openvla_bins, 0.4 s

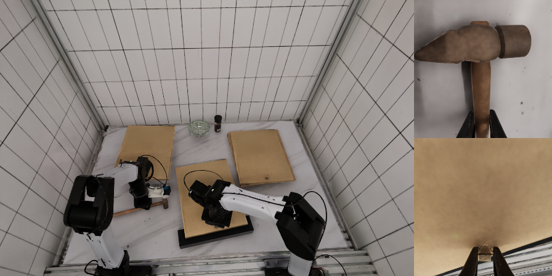R 39 328 833, 2 66 75, 96 19 -19, 20. L -260 295 934, 5 75 66, 26 63 -73, 15. Camera 919, 0 -65 -76

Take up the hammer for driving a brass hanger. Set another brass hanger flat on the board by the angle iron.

129 133 133 129 128 128 36 128 128 128 128 128 128 0
